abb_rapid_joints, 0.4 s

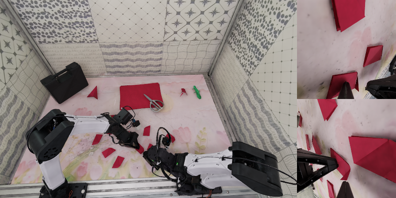R joints 67 67 12 13 15 99, 146 -66 27, 50 55 -67, -41 -53 -74, 0. L joints -45 110 60 -24 37 -26, 187 -25 15, -28 -59 -76, -29 -70 65, 0. Camera -106 -68 794, 62 -3 -79, -5 -100 0
T_ROB_R: MoveAbsJ [67.2,67.4,12.0,12.6,14.7,99.0], vmax, fine, tool0;
T_ROB_R: g_MoveTo 0.0;
T_ROB_L: MoveAbsJ [-44.8,109.6,59.5,-24.2,36.7,-26.4], vmax, fine, tool0;
T_ROB_L: g_MoveTo 0.0;

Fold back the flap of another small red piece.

T_ROB_R: MoveAbsJ [66.9,68.2,12.7,13.4,12.6,100.0], vmax, fine, tool0;
T_ROB_L: MoveAbsJ [-45.3,111.0,58.9,-26.0,32.7,-26.6], vmax, fine, tool0;
